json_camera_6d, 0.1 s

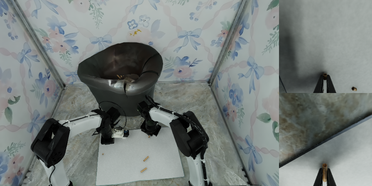R 64 245 922, 2 66 75, 87 36 -33, 6. L -168 282 901, 5 70 72, 9 71 -70, 5. Camera 876, -4 -66 -75
{"right": {"position": [0.064, 0.245, 0.922], "rotation": [0.489, -0.657, 0.574, 0.872, 0.356, -0.335], "gripper": 0.006}, "left": {"position": [-0.168, 0.282, 0.901], "rotation": [0.995, -0.098, 0.021, 0.085, 0.711, -0.698], "gripper": 0.005}}

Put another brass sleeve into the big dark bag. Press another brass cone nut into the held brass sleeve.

{"right": {"position": [0.051, 0.212, 0.873], "rotation": [0.400, -0.691, 0.602, 0.894, 0.437, -0.093], "gripper": 0.000}, "left": {"position": [-0.158, 0.250, 0.856], "rotation": [0.951, -0.308, -0.025, 0.178, 0.614, -0.769], "gripper": 0.002}}
